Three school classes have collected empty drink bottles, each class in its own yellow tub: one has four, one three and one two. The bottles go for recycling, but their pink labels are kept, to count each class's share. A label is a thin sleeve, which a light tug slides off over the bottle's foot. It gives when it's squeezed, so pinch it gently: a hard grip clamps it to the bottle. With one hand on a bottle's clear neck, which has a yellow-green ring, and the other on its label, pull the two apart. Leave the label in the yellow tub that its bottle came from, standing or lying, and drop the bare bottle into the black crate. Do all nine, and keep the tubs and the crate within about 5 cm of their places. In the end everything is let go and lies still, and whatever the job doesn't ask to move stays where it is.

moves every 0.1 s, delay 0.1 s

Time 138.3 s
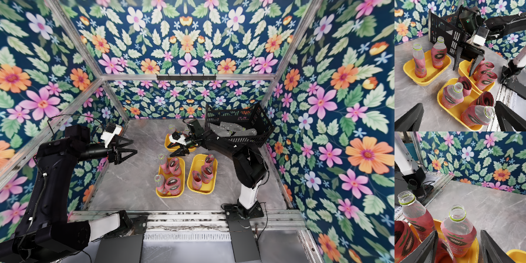C552 R466649337409526467466500594053 L433621328581542542555472422085

R489503498501501501500 L504497506501501501500
R479506495 L507494513503502501500
R469513491 L511491520504503501500
R464522490 L514488524505505501500
R474520497500505499500 L510490522505503501500
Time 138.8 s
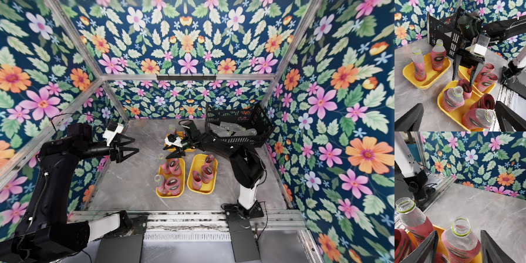C552 R459649333410525464462499593053 L436619330582541541553473420085

R481516502500506499500 L504493516504501501500
R486511506501506500500 L500496509
R488509505501505500500 L500497507
R488511502501504499500 L500498505
R492509503501504499460 L500498505
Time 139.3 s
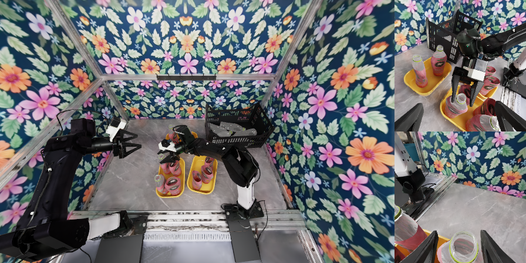C552 R452654330410525463462501593053 L438618334582540540552476418085

R495506506501505499460 L500498504
R498504508501505500465 L500499504
R500507507499505498473 L500500502
R500507506500504498473
R500507506500504498474
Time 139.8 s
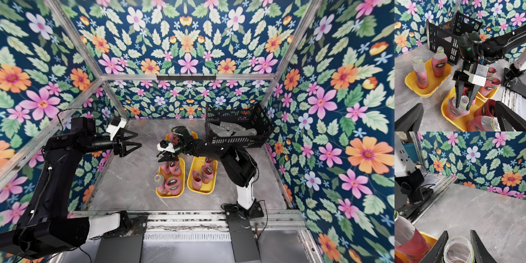C552 R451655329410524464463500593028 L438617335583539540551477417085

R500506506500504498490
R501506505500503499490
R501501505500503498490
R501497504499502497490
R501483503499502497490
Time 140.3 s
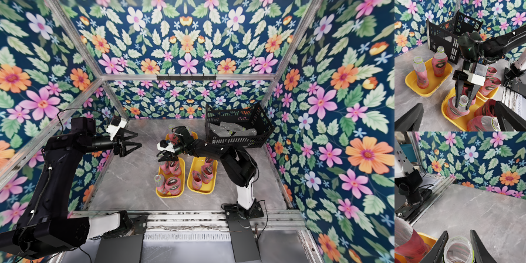C552 R451655330409524465464500593028 L438617335582540541552477418085

R501469504498502496490
R502455503499501497490
R502441500
R503442498502499503490
R504439496502499505490
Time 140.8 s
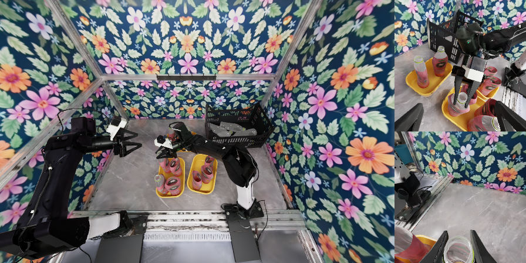C552 R449649332410529467467505594028 L438617335582540541552477418085

R505438496501499507490
R503437501497501509490
R502436504494503511490
R501433511490504512490
R500427519488505513490
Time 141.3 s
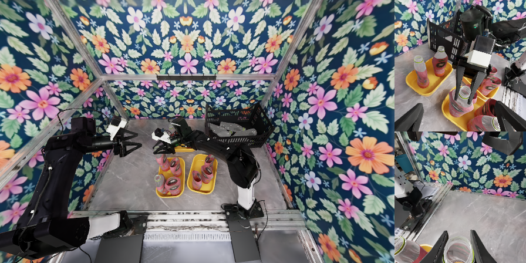C552 R448639334408525469471511595028 L438617335582540541552477418085

R501429519490505513490
R501430519488505514490 L504501505
R501437519485505513490 L508502510501498500500
R501449513489503511490 L507502509
R502452512490504511490 L513508513
